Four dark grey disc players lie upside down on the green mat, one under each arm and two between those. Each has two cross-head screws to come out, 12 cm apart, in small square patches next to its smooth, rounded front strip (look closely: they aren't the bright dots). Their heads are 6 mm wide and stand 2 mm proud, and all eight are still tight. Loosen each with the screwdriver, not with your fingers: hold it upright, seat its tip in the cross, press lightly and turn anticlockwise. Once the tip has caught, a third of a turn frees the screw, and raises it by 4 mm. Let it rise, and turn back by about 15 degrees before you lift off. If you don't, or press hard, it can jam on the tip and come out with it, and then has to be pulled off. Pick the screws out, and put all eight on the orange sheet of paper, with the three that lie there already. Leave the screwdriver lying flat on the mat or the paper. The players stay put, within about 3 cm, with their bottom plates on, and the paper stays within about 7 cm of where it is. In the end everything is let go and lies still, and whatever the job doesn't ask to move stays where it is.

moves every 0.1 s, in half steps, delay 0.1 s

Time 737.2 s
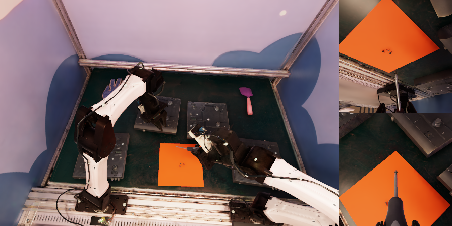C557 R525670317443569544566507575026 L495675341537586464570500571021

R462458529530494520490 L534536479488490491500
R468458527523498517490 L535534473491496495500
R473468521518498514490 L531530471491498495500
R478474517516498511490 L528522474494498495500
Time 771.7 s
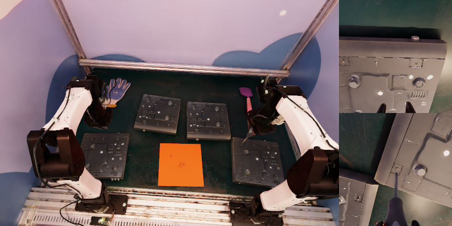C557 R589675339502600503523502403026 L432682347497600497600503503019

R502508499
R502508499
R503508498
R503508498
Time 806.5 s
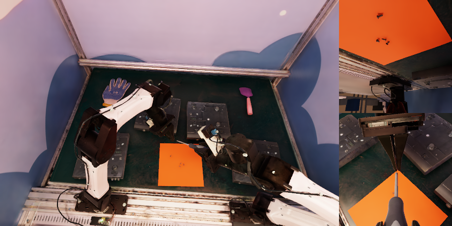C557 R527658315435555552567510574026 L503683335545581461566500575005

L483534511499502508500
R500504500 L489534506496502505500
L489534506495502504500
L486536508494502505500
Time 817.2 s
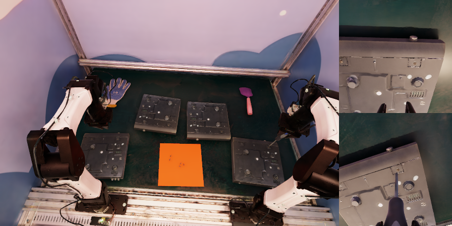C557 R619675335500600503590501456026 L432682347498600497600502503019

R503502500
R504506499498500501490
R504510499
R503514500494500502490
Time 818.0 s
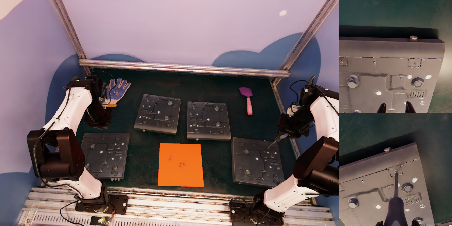C557 R620677335499600500590501457026 L432682347498600497600502503019

R497516500492500503490
R497520500492500503490
R500500500500500500490
hold
R500498500
R500496500
hold
R499496498500516500490
R498496497500532500490
R498496497500548500490
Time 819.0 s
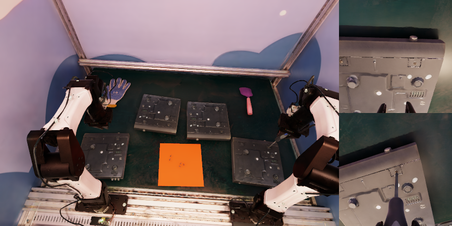C557 R620677336499600500588501453026 L432682347498600497600502503019

R498496497500556500490
R498498497500562500490
R499502496500564500490
R499506496500564500490
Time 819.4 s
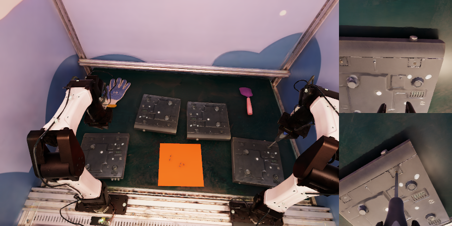C557 R620677335500600500574501432026 L432682347498600497600502503019

R499508496500564500490
R496510495498544501490
R495510494497524500490
R496510495498502501490
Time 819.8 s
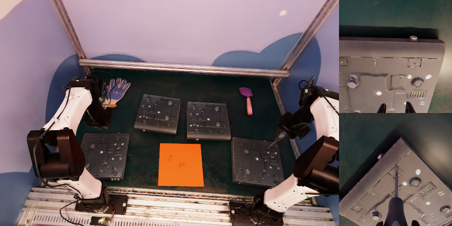C557 R620677335500600500558501418026 L432682347498600497600502503019

R496510495498488501490
R496510495498480501490
R496510495498474501490
R496510495497470502490
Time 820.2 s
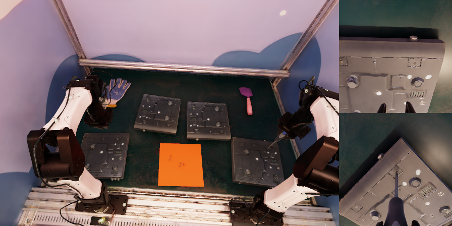C557 R620677335500600500561501421026 L432682347498600497600502503019

R495508494497468502490
R495508494498466501490
R496508495498466501490
R495506494497462502490
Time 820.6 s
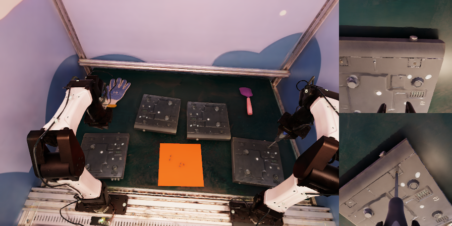C557 R620677335499600501574501432026 L432682347498600497600502503019

R495506494497460502490
R495506494498470501490
R496504495498480501490
R495504494497490502490
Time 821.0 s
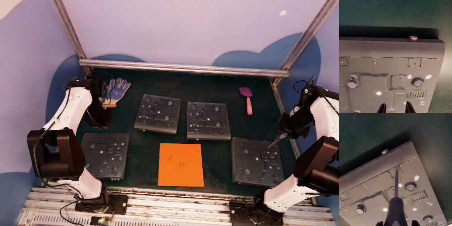C557 R620677335499600501582501443026 L432682347498600497600502503019

R495504494497494502490
R500500500500500500490
hold
hold
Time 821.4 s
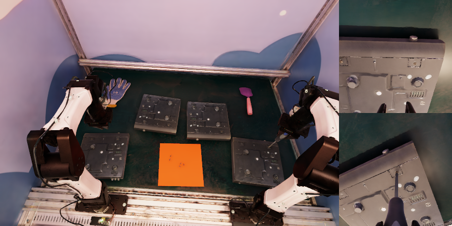C557 R620677335499600501584501446026 L432682347498600497600502503019

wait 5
R500500500500484500490
R500498500500468500490
R498498501501430502490
R498498501501398502490
R497498500501374502490
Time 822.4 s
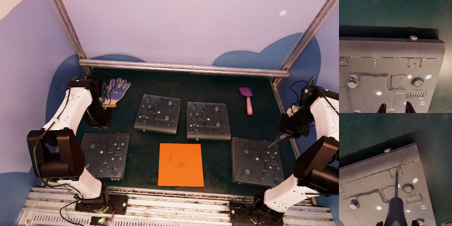C557 R620677336498600501594502466026 L432682347498600497600502503019

R499498498502360499490
R500496500502378499490
R500496500503398498490
R500494500503416498490
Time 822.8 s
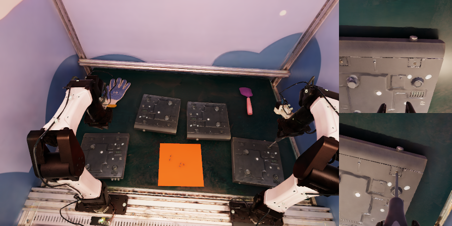C557 R620677336497600501598503517026 L432682347498600497600502503019

R500492500503426498490
R500490500503430498490
R500492500503432498490
R500494500503432498490
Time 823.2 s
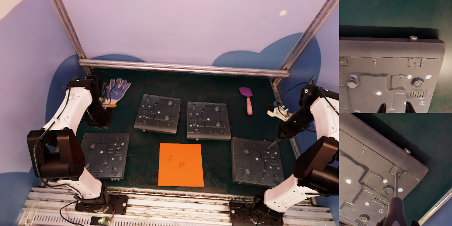C557 R620677336497600500585503553026 L432682347498600497600502503019

R500492500503434498490
R500490500503434498490
R500490500503434498490
R502490499503404498490
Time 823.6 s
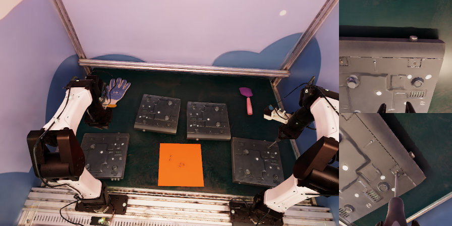C557 R620677336497600500566503575026 L432682347498600497600502503019

R502490499503374498490
R503492500503398498490
R501492502503432498490
R501492502502464499490
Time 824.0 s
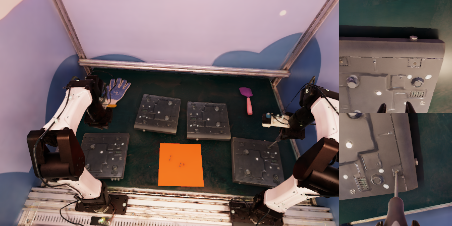C557 R620676336497600499526502597026 L432682347498600497600502503019

R501494502500480497490
R500500500500500500490
R500500500500500500490
hold
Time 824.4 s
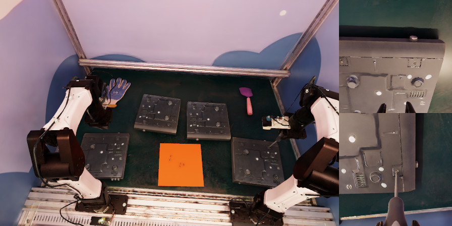C557 R620676336497600499520502598026 L432682347498600497600502503019

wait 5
R498510497497502502490
R495520491492500503490
R495520491492506503490
R497520492492514503490
R497518492492520503490
R497518492492522503490
R497518492492524503490
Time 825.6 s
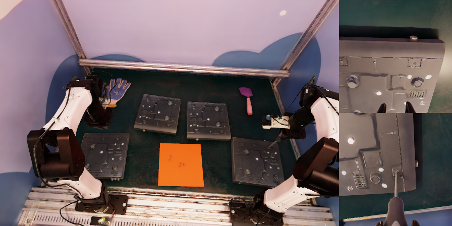C557 R620676336497600499525502597026 L432682347498600497600502503019

R497518492492524503490
R497518492492524503490
R497518492492526503490
R497518492492526503490
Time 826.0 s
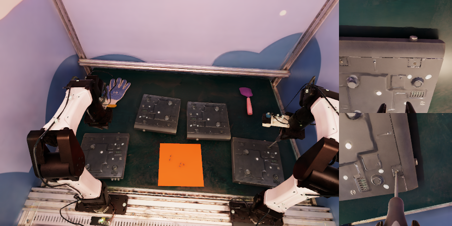C557 R620676336497600499536502593026 L432682347498600497600502503019

R497518492492526503490
R497518492492512503490
R497518492492498503490
R498506497497494502490
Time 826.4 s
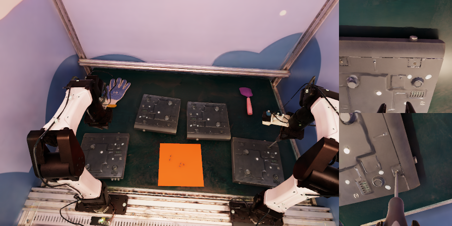C557 R620676336497600500543502590026 L432682347498600497600502503019

R500492500500496500490
R501472502
R500452503
R502450509514504495490
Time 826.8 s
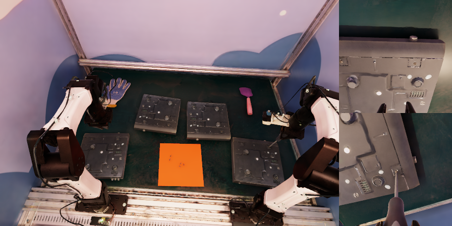C557 R620674337498600501543500590026 L432682347498600497600502503019

R502464509523512490490
R508478530531518488490
R518478559542522485490
R520480565536516488490
